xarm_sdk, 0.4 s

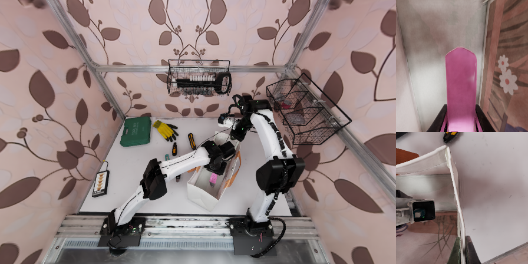R 371 -234 229, 14 21 -97, 87 -48 2, 4. L 249 -152 86, 7 -16 -98, -44 -89 12, 29. Camera -53 -56 798, 63 1 -78, 1 -100 0
right.set_servo_cartesian([371.2, -234.5, 229.2, 178.9, -14.8, 61.3])
right.set_gripper_position(34)
left.set_servo_cartesian([248.8, -151.8, 86.0, 173.2, -7.5, -25.3])
left.set_gripper_position(266)

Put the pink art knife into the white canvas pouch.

right.set_servo_cartesian([369.2, -231.7, 222.1, 180.3, -14.1, 61.0])
right.set_gripper_position(0)
left.set_servo_cartesian([251.4, -147.5, 27.9, 174.4, -3.5, -26.5])
left.set_gripper_position(0)
